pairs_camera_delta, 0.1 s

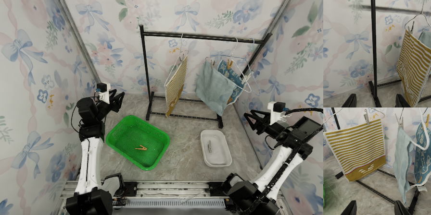R 418 30 629, -48 -58 66, 88 -32 36, 44. L -216 -72 673, 43 -69 58, 90 33 -27, 43. Camera 893, 1 -63 -78

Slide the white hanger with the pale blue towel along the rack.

R: position x=+17 y=-22 z=-10 rotation rx=+4.6 ry=-1.6 rz=+1.7 grip=+1 | L: position x=+0 y=+0 z=+0 grip=+1
